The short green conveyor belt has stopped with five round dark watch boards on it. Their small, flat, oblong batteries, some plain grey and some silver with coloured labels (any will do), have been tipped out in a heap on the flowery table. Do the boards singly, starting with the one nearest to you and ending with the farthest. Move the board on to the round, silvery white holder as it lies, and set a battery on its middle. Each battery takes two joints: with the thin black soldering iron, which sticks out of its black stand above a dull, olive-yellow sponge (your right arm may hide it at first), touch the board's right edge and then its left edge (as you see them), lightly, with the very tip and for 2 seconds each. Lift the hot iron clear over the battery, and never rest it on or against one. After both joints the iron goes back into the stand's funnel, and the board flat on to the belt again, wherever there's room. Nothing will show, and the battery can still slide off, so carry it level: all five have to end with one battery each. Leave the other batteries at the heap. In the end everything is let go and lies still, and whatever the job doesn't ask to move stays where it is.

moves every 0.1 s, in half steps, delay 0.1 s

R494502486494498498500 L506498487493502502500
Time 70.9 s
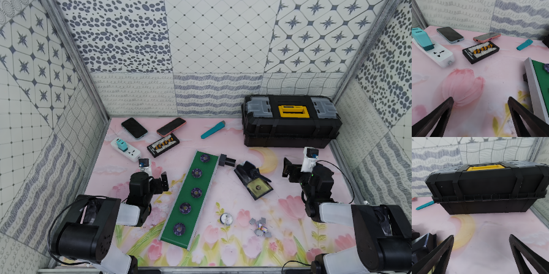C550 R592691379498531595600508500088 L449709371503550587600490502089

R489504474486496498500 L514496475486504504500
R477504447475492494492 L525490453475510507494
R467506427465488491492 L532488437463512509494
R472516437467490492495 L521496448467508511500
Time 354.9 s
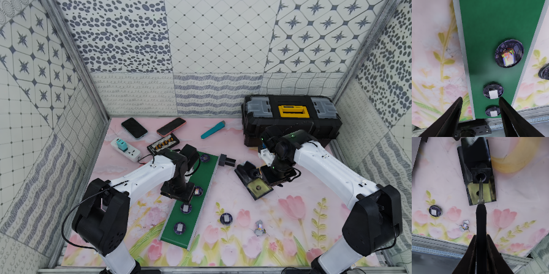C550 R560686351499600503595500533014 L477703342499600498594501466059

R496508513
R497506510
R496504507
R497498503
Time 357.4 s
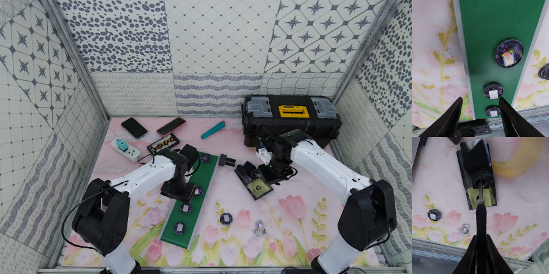C550 R559688354498600503595500532014 L477703342499600498594501466059

R496508511501500503490
R496508511
R499506510
R498508512
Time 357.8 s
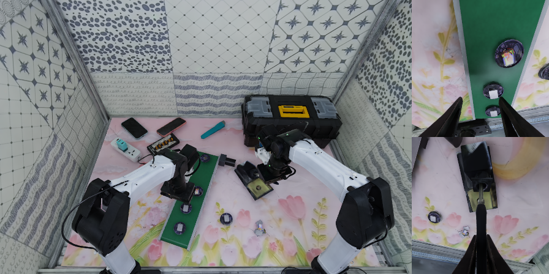C550 R559690355498600503595501533014 L477703342499600498594501466059

R498510512
R496510511
R496510511
R498510512
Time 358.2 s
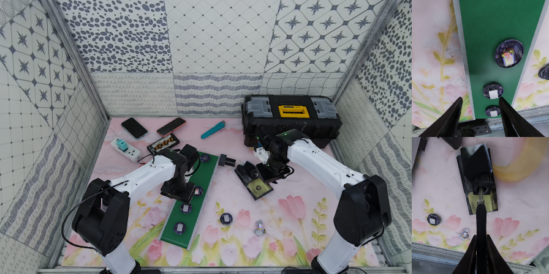C550 R558691357498600503595501533014 L477703342499600498594501466059

R498510512
R498512512
R496512513502502501490
R496512511
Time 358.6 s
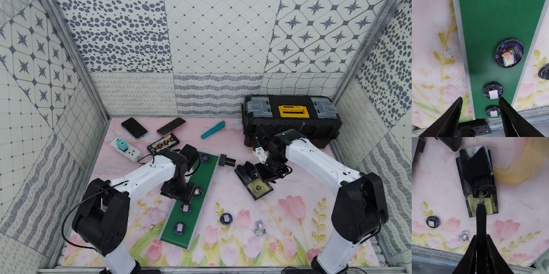C550 R558693358498600503595501533014 L477703342499600498594501466059

R496512513
R496512513
R496512513
R496512513
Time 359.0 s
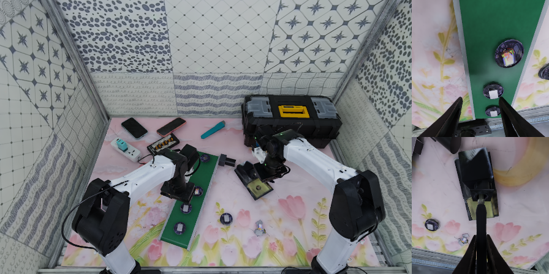C550 R557695360498600503595501533014 L477703342499600498594501466059

R496512513
R496512511
R498512512
R498514512
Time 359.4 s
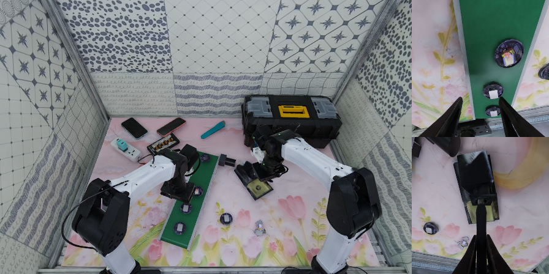C550 R557697361498600504595501532014 L477703342499600498594501466059

R499512510
R498508508
R499504504
hold
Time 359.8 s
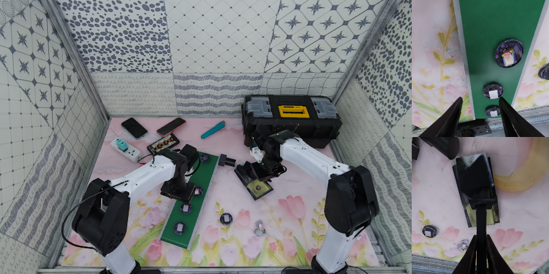C550 R556698363498600504595501532014 L477703342499600498594501466059

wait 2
R502502501500502500521
R502502501500502500521
R502502501500502500517
hold
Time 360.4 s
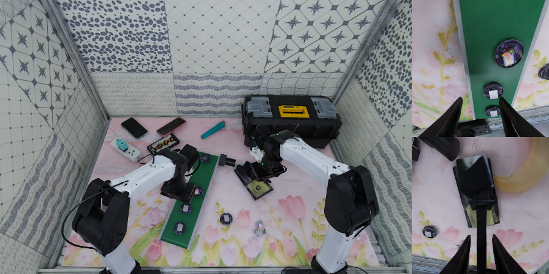C550 R556698363497600504595501532033 L477703342499600498594501466059

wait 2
R501486498 L519494493
R501472498 L539488489
R501458498 L564488483
R502456492 L582490480
R504458487 L585496476
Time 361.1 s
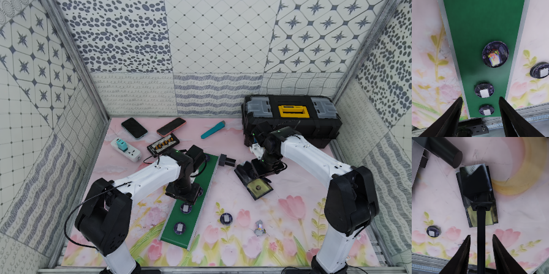C550 R556694365496600506595501532034 L484701340499600499593501464059

R506442481 L583504476497494503500
R507426479 L583510476497492503500
R506412475 L583514476499492502500
R508434473495500496500 L558510483499492502500
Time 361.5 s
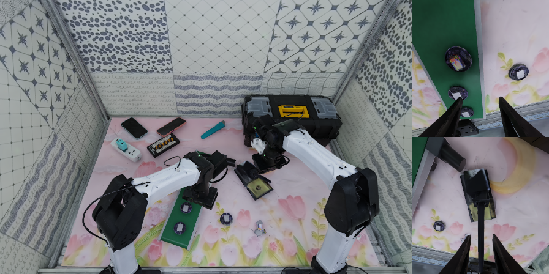C550 R555686365496600507595501532034 L498702336499600499593501462059

R511440451493498496500 L557512485500492500500
R515440431491498495500 L567514486500492500500
R518426422493498496500 L581520482500494500500
R512430437 L566516483
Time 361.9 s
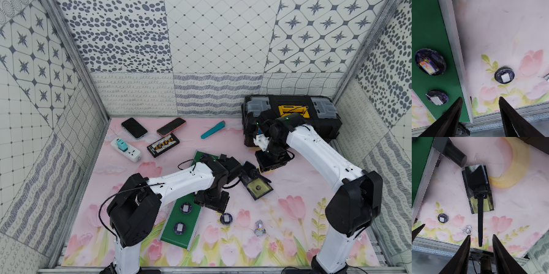C550 R557679361498600503595501531034 L508704333498600498593501464059

R511446426 L553514485
R514466410 L547510490503494499500
R517478392 L553512492503494499500
R514482414 L543512490
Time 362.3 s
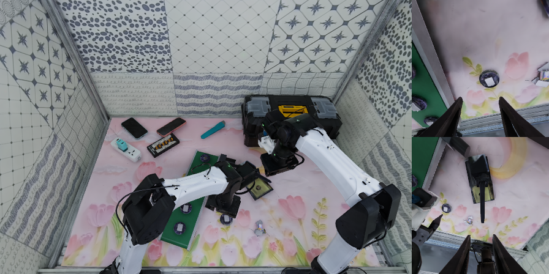C550 R559671351497600503595502532034 L517707331498600498593501464059

R515486419497500497500 L527514494
R516494417 L511516499
R519500401495500496500 L508518502
R515494419 L506518502
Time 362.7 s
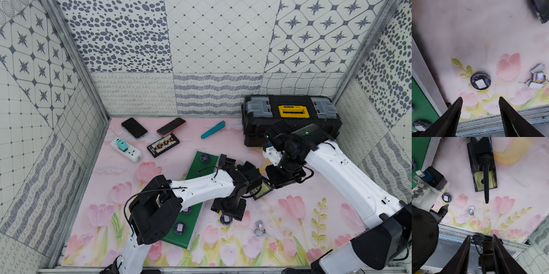C550 R560670339497600502595502532034 L521708330498600498593501464059

R517496419 L503522499
R518504416 L499522497
R521512402495500496500 L497524497
R518506424 L497522497
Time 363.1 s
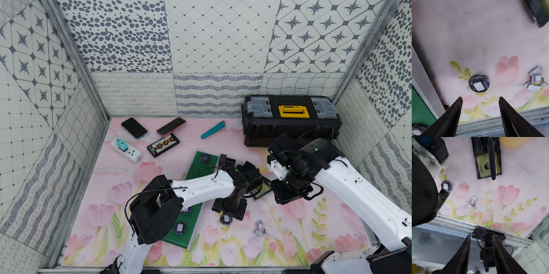C550 R562670327497600501594502533034 L522709330500600499594500465059

R517524432 L497520495
R517546434 L497516495
R517562428497500497500 L497516495
R511540453 L495516496
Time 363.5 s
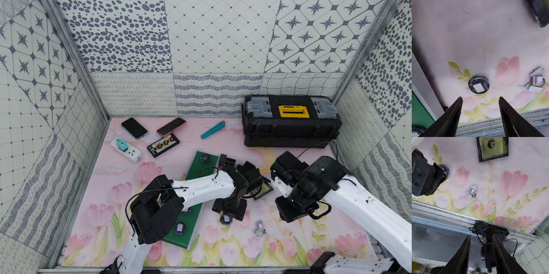C550 R564675316499600498594501533034 L522710330500600499594500465059

R504548474502502501500 L495516496
R500564485 L495514496
R502586482 L498508499
R500562487
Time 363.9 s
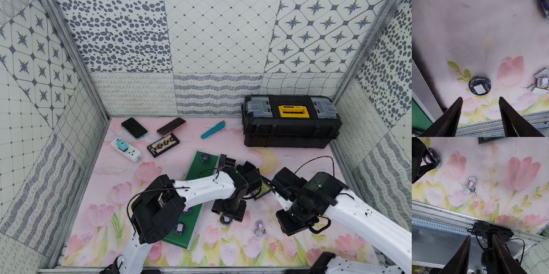C550 R566685310501600497595501533034 L521712330498600498594501465059

R495556496505498504500
R493552502507498504500
R497560497
R497552497
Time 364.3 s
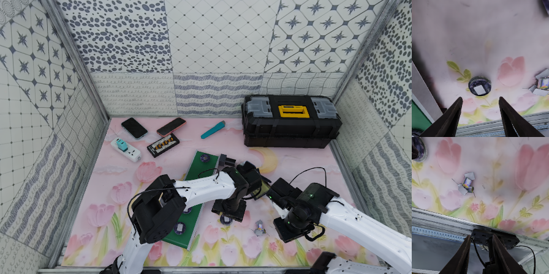C550 R566695309501600496595500532034 L521712330498600498594501466059

R494542500505498504500
R496528501505498504500
R496524499
R499522496
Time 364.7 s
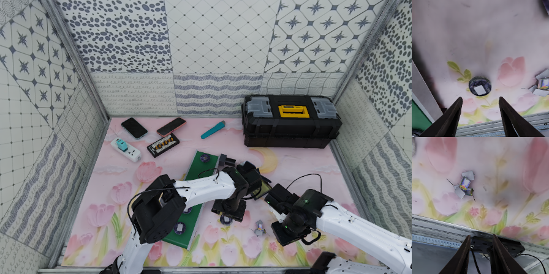C550 R566701309500600497595501532034 L521712330498600499594501466059

R500524494
R502524492
R502522492
R502522492
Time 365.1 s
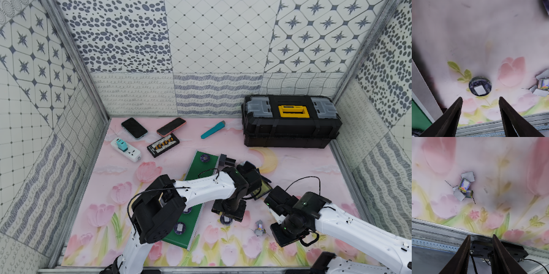C550 R566704309500600498595501532034 L521712330498600499594501466059

R502518492
R502514492
R502510492
R503508490
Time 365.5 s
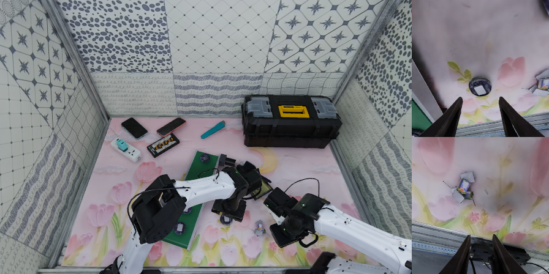C550 R566706309499600499595501532034 L521712330498600499594501466059

R503506490
R506506489
R505506491
R504502495
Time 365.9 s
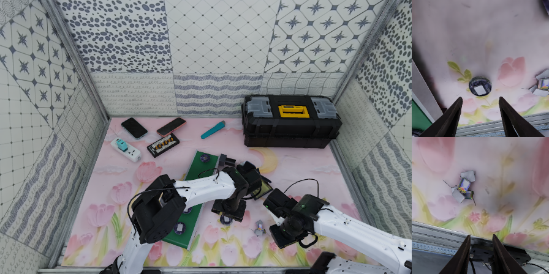C550 R566707309499600498594501533034 L521712330498600499594501466059

hold
hold
hold
L499510504
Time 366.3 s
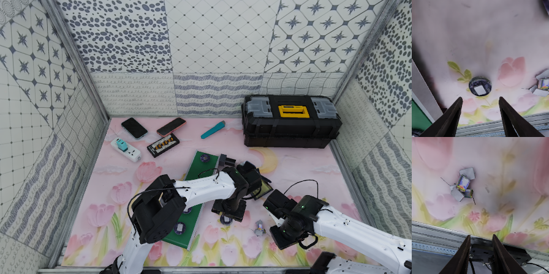C550 R566707308500600498594501533034 L521712330498600499594501466059

L496520505
L496524505
L497528503
L495526503
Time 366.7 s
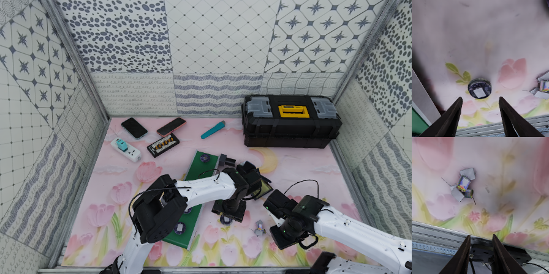C550 R566707308499600498594501533034 L522714330498600499594501466059

L497524503
L498524499
L499522497
L499522496
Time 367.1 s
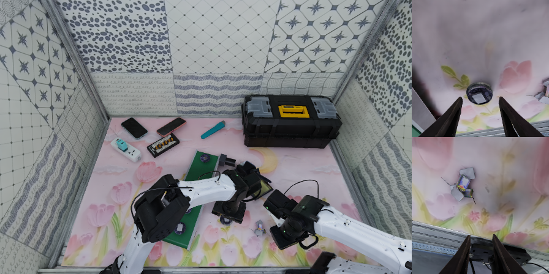C550 R566707308500600498594501533034 L522717330498600499594501466059

L499516496
L499512497
L497508497
L497508497
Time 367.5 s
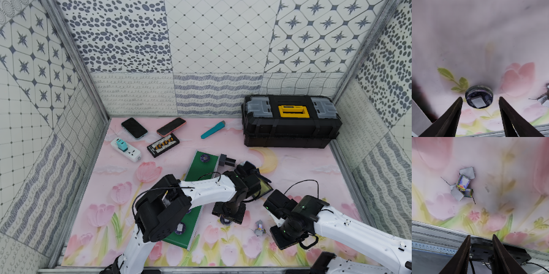C550 R566707308500600498594501533034 L522718330498600499594501466059

L495508496
L495508496
L497506497
hold
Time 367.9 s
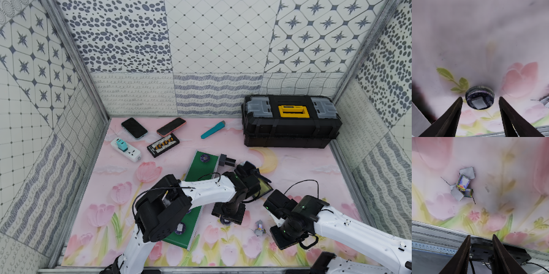C550 R566707308500600498594501533034 L521719330498600499594501466059

hold
hold
hold
L498500499499500502483
L498500499499500502483
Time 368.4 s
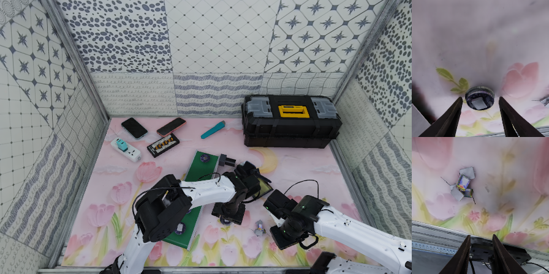C550 R566707308500600498594501533034 L521719330498600499594501466055

L498500499499500502491
hold
hold
hold
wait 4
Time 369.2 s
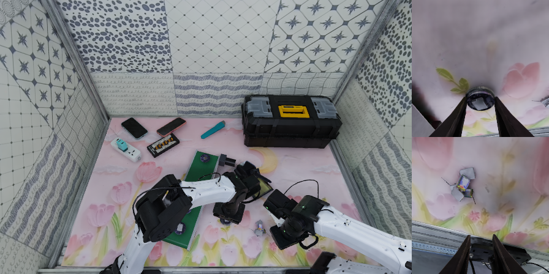C550 R566707308500600498594501533034 L521719330498600499594502466044

L500484500500500500489
L500470500500500500489
L500442500500500500490
L503418503501500496490
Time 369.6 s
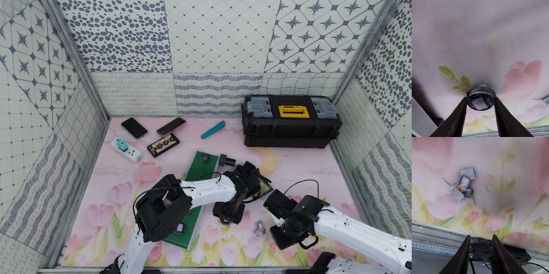C550 R566707308500600498594501533034 L521718329496600498594503466043

L494404519501500496490
L481398534
L465416552502500494490
L451438568502500494490
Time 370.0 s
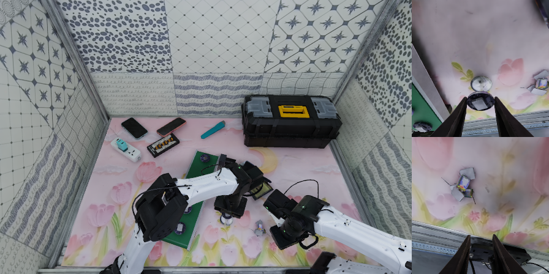C550 R566707308500600498594501533034 L521709333495600497594504466043

L452458558502502494490
L460468561504504493490
L465470564504506493490
L473470561505506491490
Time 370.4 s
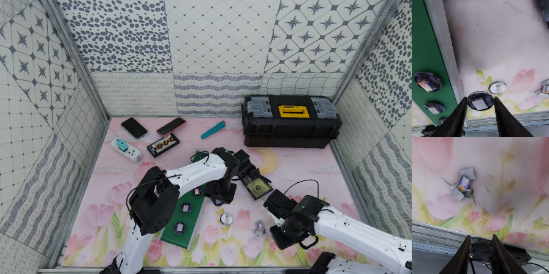C550 R566707308500600498594501533034 L512705343494600496595504468043

L468476569504506493490
L464488568502506494490
L469494559501506496490
L466494563501506496490
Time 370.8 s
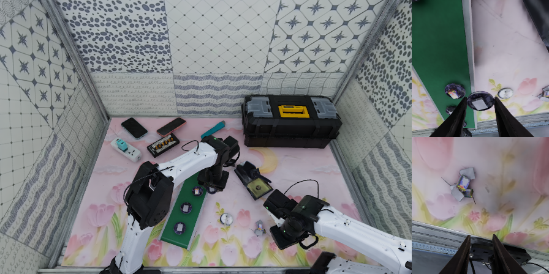C550 R566707308500600498594501533034 L506703354496600498595503469043

L464492566501508496490
L470490562501508496490
L468494561501506496490
L469496553501506496490
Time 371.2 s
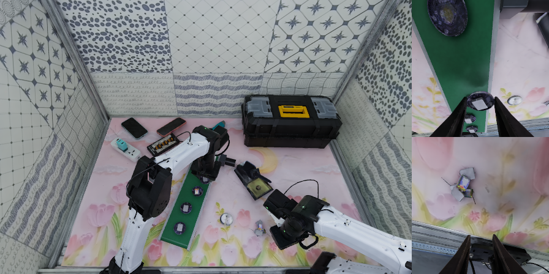C550 R566707308500600498594501533034 L500703364497600497595502468043

L472498548501506496490
L479504540501506496490
L485508533501506496490
L492510525501504496490
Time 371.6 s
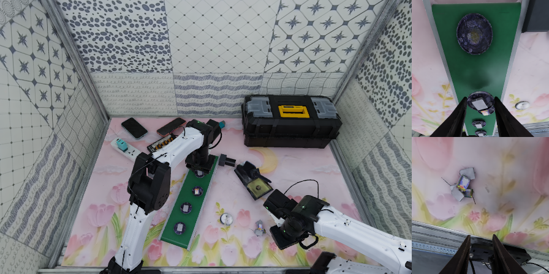C550 R566707308500600498594501533034 L495705371496600497595503467043

L495508522504504495490
L499506516504502495490
L503506516506502494490
L507512513504502493490
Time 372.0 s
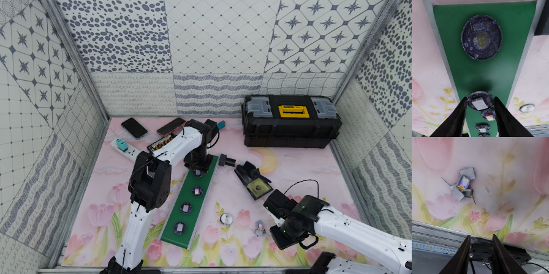C550 R566707308500600498594501533034 L494707373496600496594503466043

L505514510504502495490
L504516508504502495490
L504518508504500495490
L504514508
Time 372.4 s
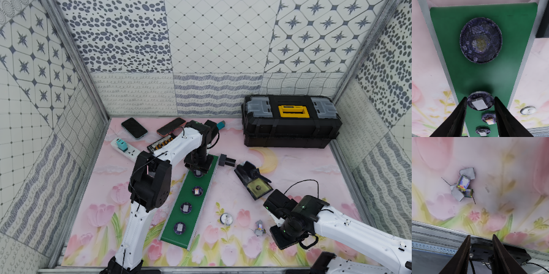C550 R566707308500600498594501533034 L494708373496600496594503466043

L505506510504500495490
L505502510504500495490
L503502509504500495490
L503500509504500495490
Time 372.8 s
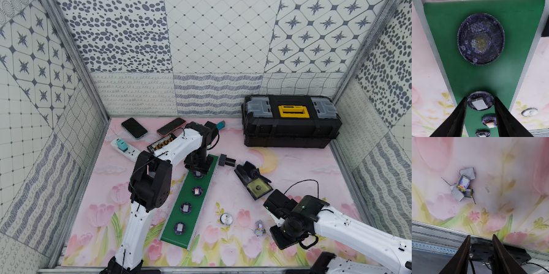C550 R566707308500600498594501533034 L494709373496600497594503466043

L503500509504500495490
L502500507
hold
hold
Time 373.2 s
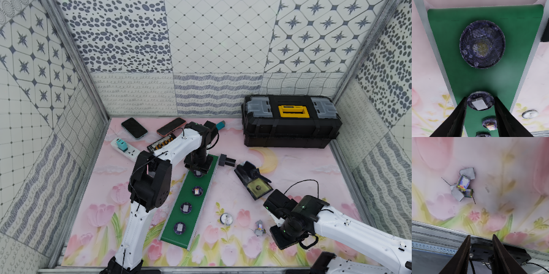C550 R566707308500600498594501533034 L494710374497600498594502466043

L504496499
L503496499
L503496499
L502496501
L502496501
L502496501
L502496501
L503496499
L503496499
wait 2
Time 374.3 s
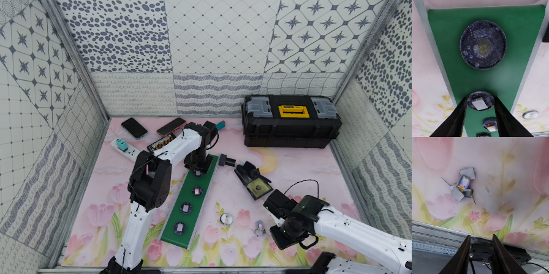C550 R566707308500600498594501533034 L494710374497600498594502466043

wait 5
L502496501
L502494501
L500494500500500500518
L500494500500500500518
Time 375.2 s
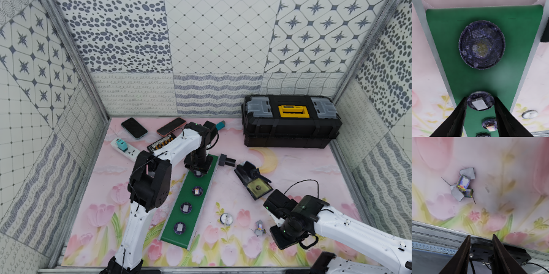C550 R566707308500600498594501533034 L494710374498600498594501466045

L499494502500500500513
L497494503
L497494503
L497494503
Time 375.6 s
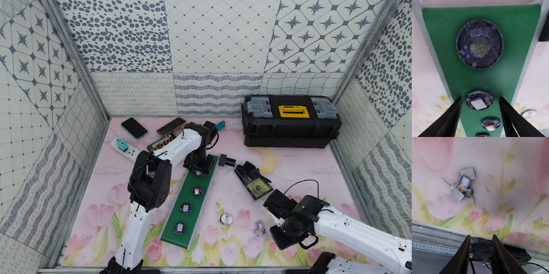C550 R566707308500600498594501533034 L494710374499600497594500466060

R497502503499506497500 L497482503
R492502504499512497500 L497472501
R484502510497526495500 L497460501
R479504514498538493500 L496456499
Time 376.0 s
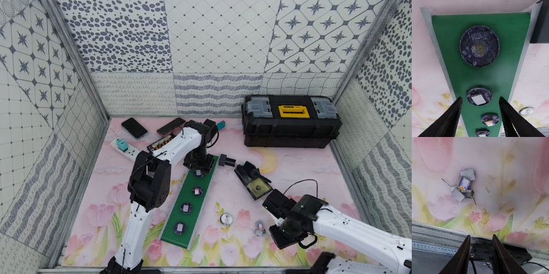C550 R565706308500600497595501531034 L495707375499600498594500466060

R475504519499546491500 L495454494
R474504521501552490500 L494456492
R476504522503554490500 L500466506501500503500
R478506522504556489500 L504476520504500501500
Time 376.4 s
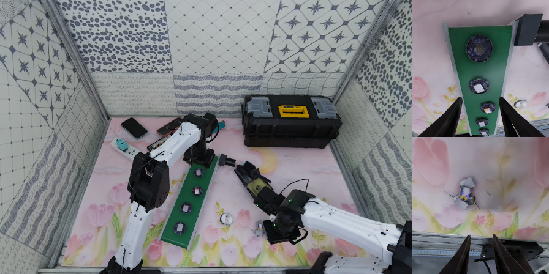C550 R561707310503600495599498512034 L495699376500600500594500466060

R481506521504554489500 L515498547509500499500
R483506520504550489500 L522526564511500499500
R488506517503542490500 L519552565508500502500
R488506517502544488500 L516562564507500504500
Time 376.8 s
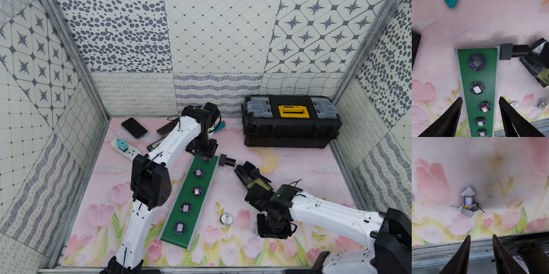C550 R556707313505600494599494488034 L499692383505599509594498466060

R488506517502542488500 L512554562510500503500
R491506514502536488500 L507542557510498503500
R492506512500540487500 L501546538505498504500
R490506512500546485500 L495556522
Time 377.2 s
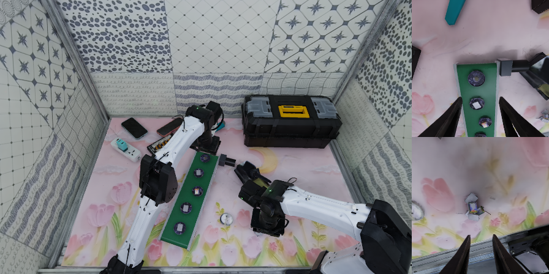C550 R553707315506600493595492470034 L502695391506599514594499465060

R490508512498544485500 L493562510498498506500
R495508509498542485500 L493558510
R506512502498528487500 L495536515
R511518497497518489500 L498516520506498502500
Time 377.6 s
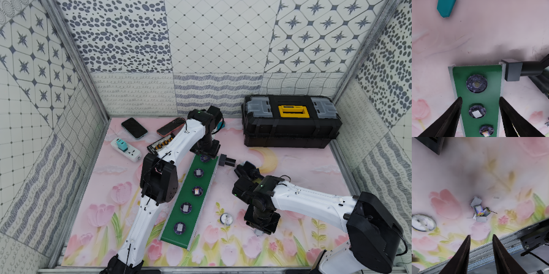C550 R549707318508599492587489452034 L501702390504599511594500465060

R514522494497510491500 L496510518
R514522494497506491500 L495510515
R514526494497504491500 L494512513
R515528492497504491500 L494512513
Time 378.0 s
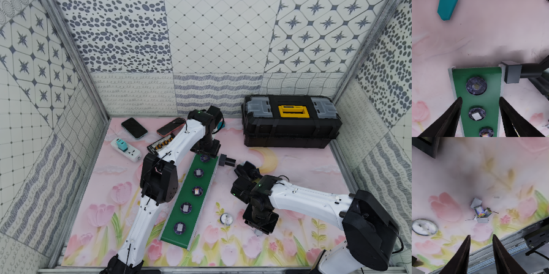C550 R548708318508599492585489448034 L502702391505599512594500465060

R518526491497502491500 L494512511
R518522491497502491500 L495512509
R517518493497502491500 L498512506
R517516493497502491500 L501512503
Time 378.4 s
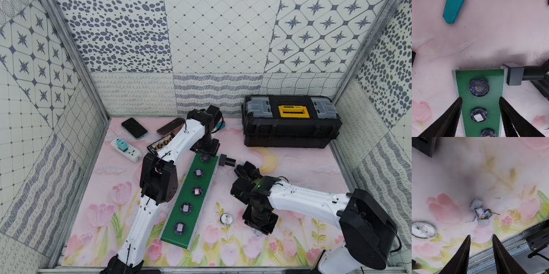C550 R548709318508599491584489447034 L501702392504599514594501466060

R518516491497502491500 L502512501
R518516491497502491500 L503512499
R515514492498500493500 L501510498
R511508497 L501504498
